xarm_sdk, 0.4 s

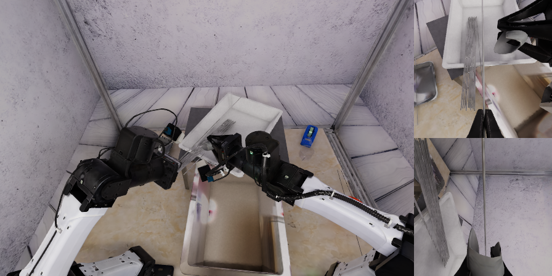R 292 87 384, 64 75 -16, 10 12 99, 21. L 209 179 374, 64 -39 -66, -52 -86 0, 2. Camera -150 43 883, 67 9 -74, 9 -100 -4
right.set_servo_cartesian([292.3, 86.9, 383.6, 99.0, 0.1, 139.6])
right.set_gripper_position(187)
left.set_servo_cartesian([209.3, 178.7, 374.3, 179.9, -48.7, -31.0])
left.set_gripper_position(14)

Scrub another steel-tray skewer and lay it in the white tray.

right.set_servo_cartesian([294.3, 68.3, 382.2, 99.3, 0.1, 139.3])
right.set_gripper_position(161)
left.set_servo_cartesian([217.3, 166.7, 350.7, 179.3, -42.8, -27.7])
left.set_gripper_position(0)
